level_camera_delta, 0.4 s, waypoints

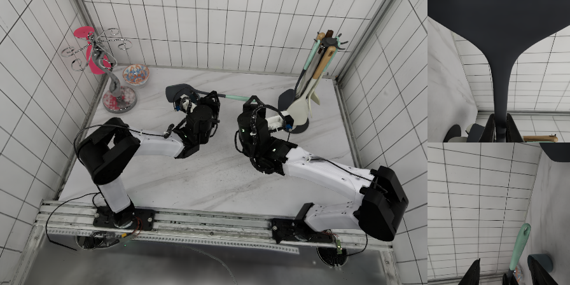R 144 606 503, 13 18 97, 10 98 -20, 49. L 17 650 582, 23 5 97, 5 -100 4, 10. Camera 867, 2 86 51, 100 -3 0

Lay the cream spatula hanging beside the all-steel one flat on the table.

R587476488498496438501 L401530480475524525490
